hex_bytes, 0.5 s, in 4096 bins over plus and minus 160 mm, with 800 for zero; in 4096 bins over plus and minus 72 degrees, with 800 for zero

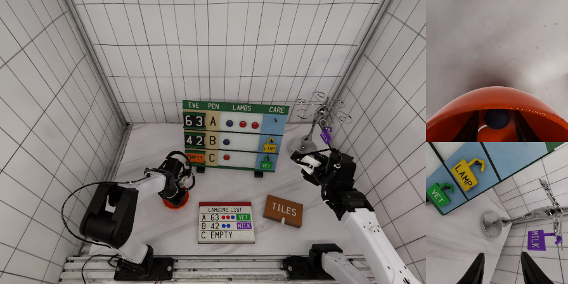R 357 642 460, 0 44 90, 50 -78 37, 43. L -161 862 404, 9 99 14, 86 -1 -50, 40. Camera 885, 0 76 65, 100 1 0

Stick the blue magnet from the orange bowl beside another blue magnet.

8008008008008008008728067FC7FF800800800C67
